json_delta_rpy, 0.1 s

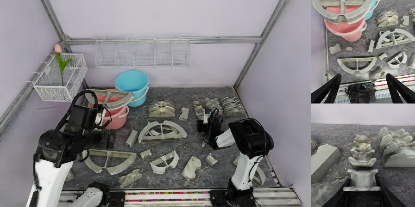R 433 -246 21, 89 4 -46, 5 -100 0, 53. L 180 264 307, 55 -7 -83, -14 -99 0, 92. Camera -122 62 864, 64 -1 -77, -1 -100 0

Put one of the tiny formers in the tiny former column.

{"right": {"grip": 0.13}}
